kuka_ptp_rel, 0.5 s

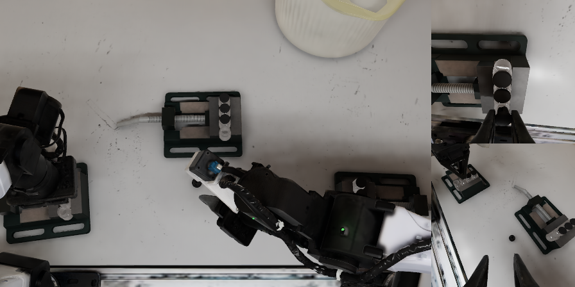R joints 70 68 41 -15 8 7, 142 13 160, 39 65 -65, 86 -52 0, 27. L joints -11 67 41 -65 1 -19, 158 270 78, -1 -1 -100, 14 -99 1, 17. Camera -34 3 878, 33 1 -94, 0 -100 -1

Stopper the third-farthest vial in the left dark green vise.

R: GRIP(27.7)
L: PTP_REL {A1 0.46, A2 -1.43, A3 -3.13, A4 3.22, A5 0.32, A6 0.51}
L: GRIP(0.0)
